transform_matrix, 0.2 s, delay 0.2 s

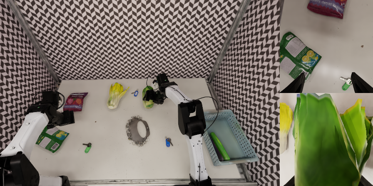R 516 -106 48, 26 50 -82, 9 -86 -50, 71. L 313 353 138, 34 9 -94, 26 -97 0, 82. Camera -109 -48 883, 64 0 -77, -1 -100 -1
right matrix: 0.960 0.094 0.264 0.516 -0.053 -0.864 0.501 -0.106 0.276 -0.495 -0.824 0.048; gripper: 0.071
left matrix: 0.904 0.259 0.341 0.313 0.242 -0.966 0.093 0.353 0.354 -0.002 -0.935 0.138; gripper: 0.082

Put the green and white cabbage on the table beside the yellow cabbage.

right matrix: 0.962 0.100 0.256 0.514 -0.048 -0.856 0.515 -0.103 0.270 -0.507 -0.818 0.046; gripper: 0.052
left matrix: 0.903 0.260 0.342 0.313 0.243 -0.966 0.092 0.353 0.354 0.000 -0.935 0.138
